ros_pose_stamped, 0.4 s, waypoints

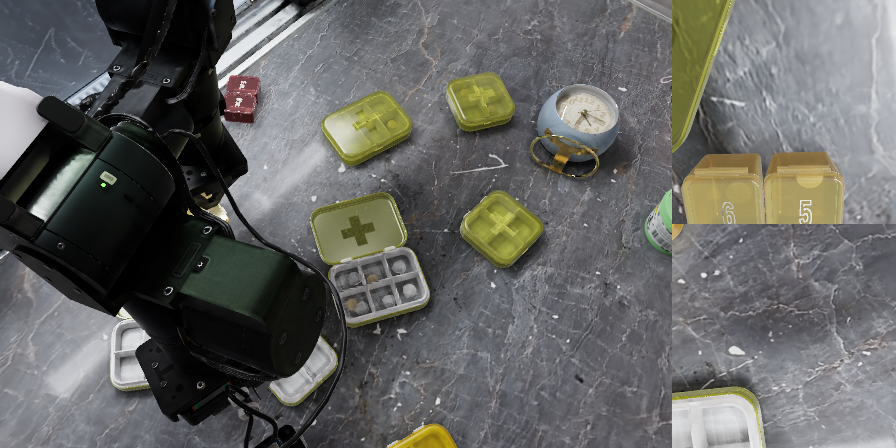R 367 -201 84, 29 -3 -96, -21 -98 -4, 8. L 172 -87 48, -3 -9 -100, -96 27 1, 25. Camera 484 -221 569, -31 34 -89, 74 67 0
right_pose: {position: {x: 0.3671, y: -0.2005, z: 0.0843}, orientation: {x: -0.983, y: 0.109, z: -0.149, w: 0.002}}
right_gripper: {position: 0.0077}
left_pose: {position: {x: 0.1721, y: -0.0873, z: 0.0485}, orientation: {x: 0.603, y: -0.796, z: 0.027, w: 0.041}}
left_gripper: {position: 0.0254}

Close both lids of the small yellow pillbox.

right_pose: {position: {x: 0.3671, y: -0.2006, z: 0.0843}, orientation: {x: -0.983, y: 0.110, z: -0.149, w: 0.002}}
right_gripper: {position: 0.0080}
left_pose: {position: {x: 0.1869, y: -0.0640, z: 0.1032}, orientation: {x: 0.639, y: -0.768, z: 0.032, w: 0.040}}
left_gripper: {position: 0.0497}
